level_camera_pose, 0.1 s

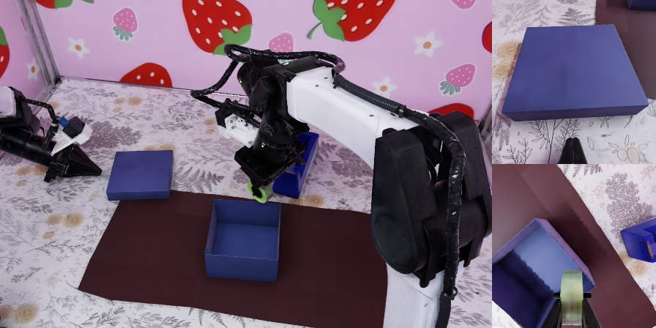R 28 560 537, -16 96 22, 71 -4 71, 17. L -323 691 684, 86 50 -1, -1 -1 -100, 0. Camera 714, 0 70 72, 100 -1 0
R507640384484596522571496571017 L419673421586550499499499400000

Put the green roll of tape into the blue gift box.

R504641377479597514557500582001
